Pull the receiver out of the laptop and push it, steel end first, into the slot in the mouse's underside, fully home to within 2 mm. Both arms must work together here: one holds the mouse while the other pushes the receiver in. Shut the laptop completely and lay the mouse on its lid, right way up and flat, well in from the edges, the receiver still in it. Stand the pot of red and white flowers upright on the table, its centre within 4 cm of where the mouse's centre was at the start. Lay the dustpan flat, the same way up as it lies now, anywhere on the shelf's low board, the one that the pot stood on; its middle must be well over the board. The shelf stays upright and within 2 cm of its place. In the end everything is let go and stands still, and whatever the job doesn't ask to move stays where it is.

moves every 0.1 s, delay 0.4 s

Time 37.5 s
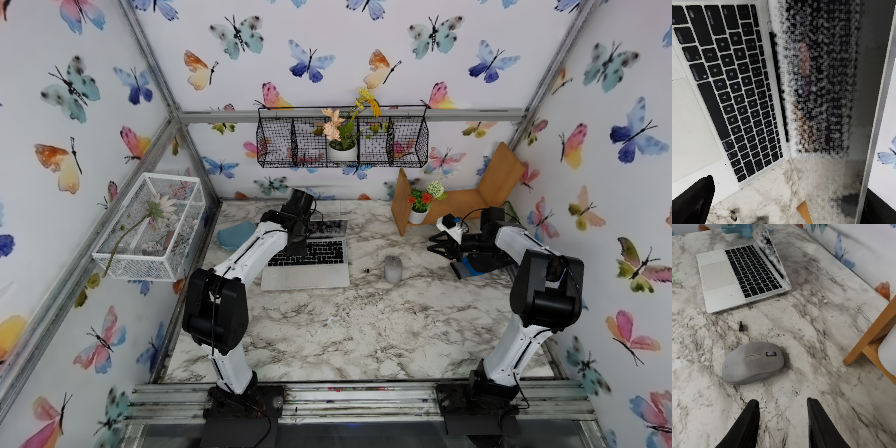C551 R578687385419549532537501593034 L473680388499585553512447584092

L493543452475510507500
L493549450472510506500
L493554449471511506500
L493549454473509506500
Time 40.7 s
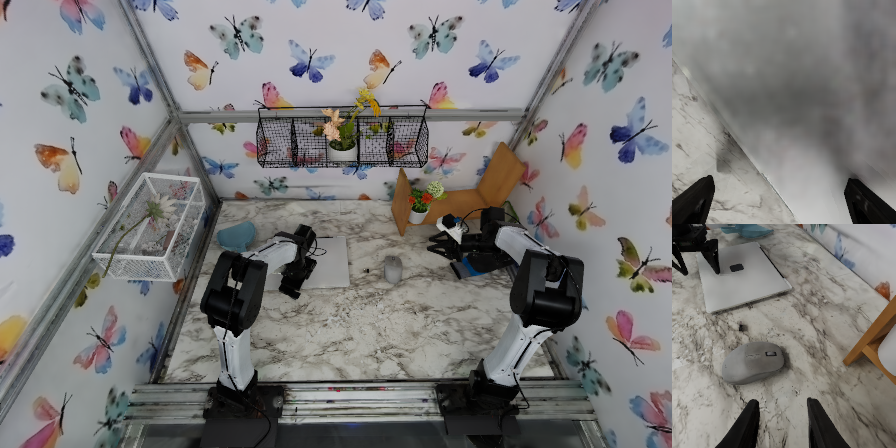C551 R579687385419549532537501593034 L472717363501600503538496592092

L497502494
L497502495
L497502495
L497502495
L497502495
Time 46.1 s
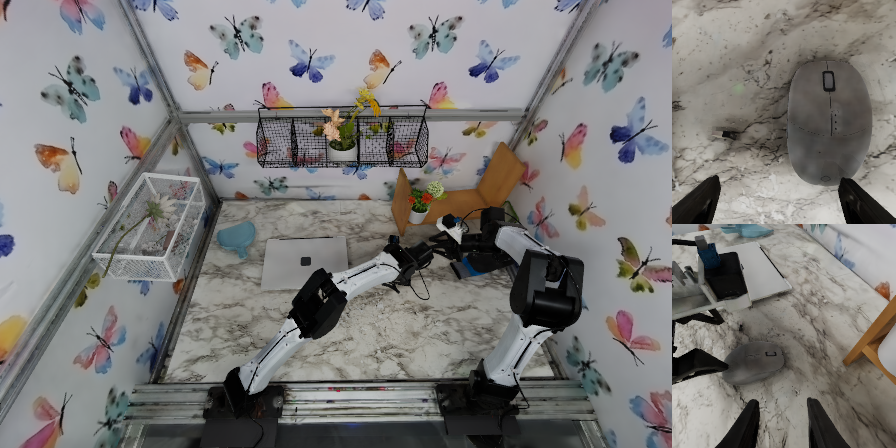C551 R579687385419549532537501593034 L544709371494588547599511491084

L526473517512499487500
L527473516512499487500
L524476515511500488500
L522479513509500489500
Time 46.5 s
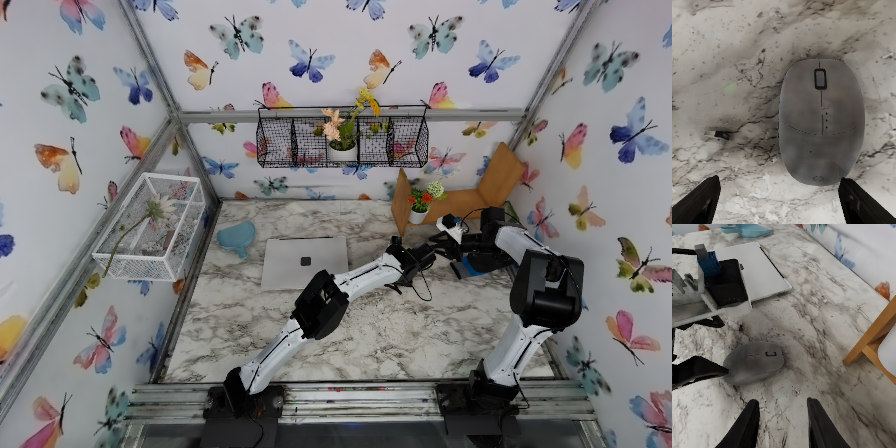C551 R579687385419549532537501593034 L545710371494588547599512490084

L517484511507500491500
L513486509505499492500
L509490506503499494500
L505493503502500496500
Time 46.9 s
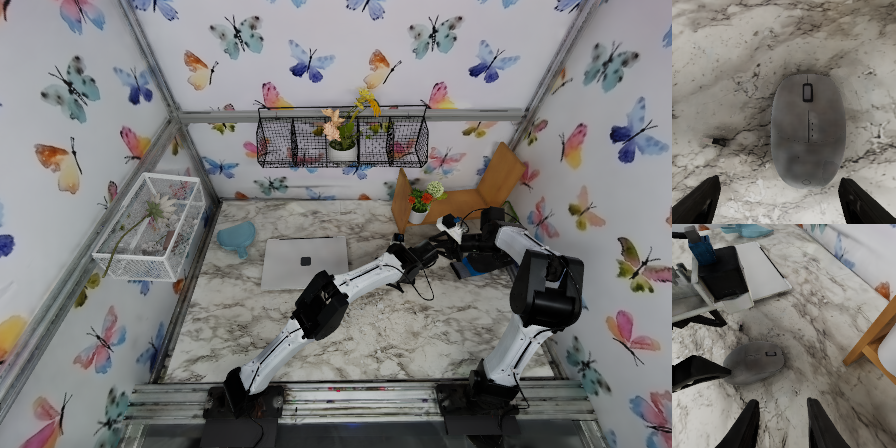C551 R579687385419549532537501593034 L548707372497586551599509491084

L502496501
L500497500
L498498499
L498497498
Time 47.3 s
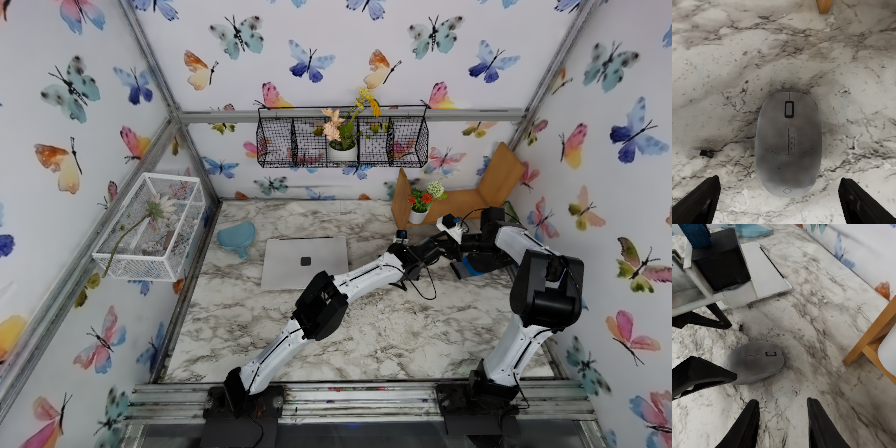C551 R579687385419549532537501593034 L552704375502583555600503491084

L498497498
L498497498
L499497499
L500498499
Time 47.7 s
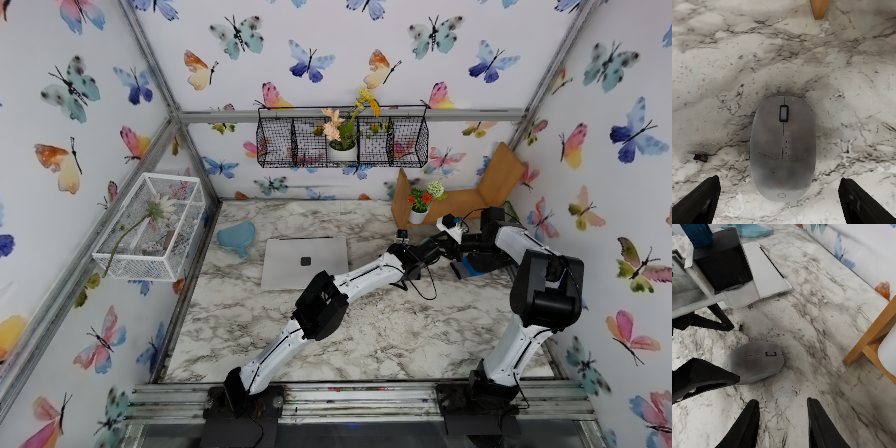C551 R579687385419549532537501593034 L552704375503583556600502491084

hold
hold
hold
hold
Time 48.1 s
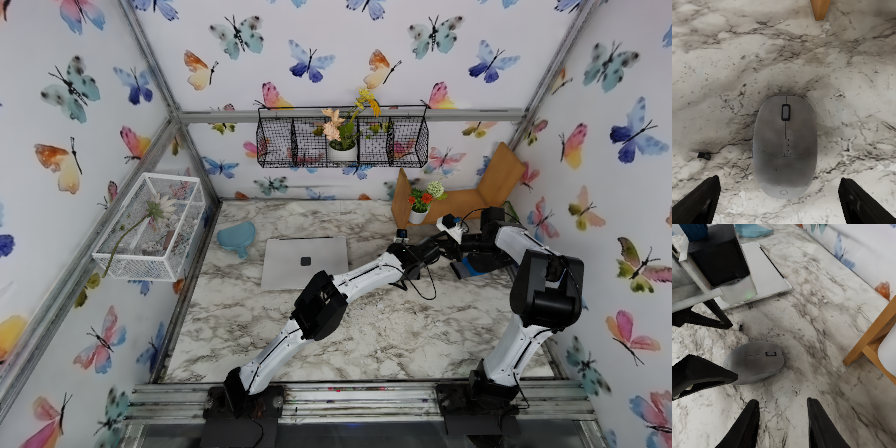C551 R579687385419549532537501593034 L552703375503583556600502491084

L500501500
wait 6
L502505502
L502510505
L503520507500501500500
L505527509
L504532510
L502537509
L499542508499501503500
L497543506498501504500
L497541505498500503500
